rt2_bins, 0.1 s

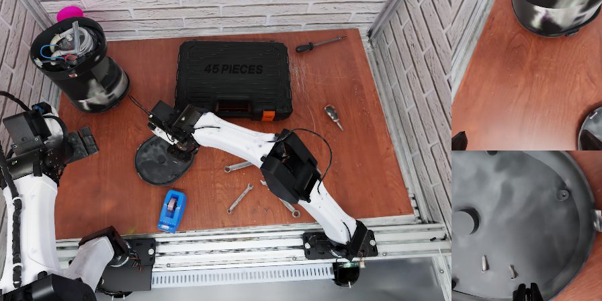R 293 129 40, 12 19 -97, 86 -51 1, 4. L 269 404 165, 53 18 -83, 34 -94 1, 94. Camera -21 19 856, 35 -2 -94, -4 -100 1

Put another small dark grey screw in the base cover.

0 127 127 126 128 128 128 255 128 128 128 128 128 128 0
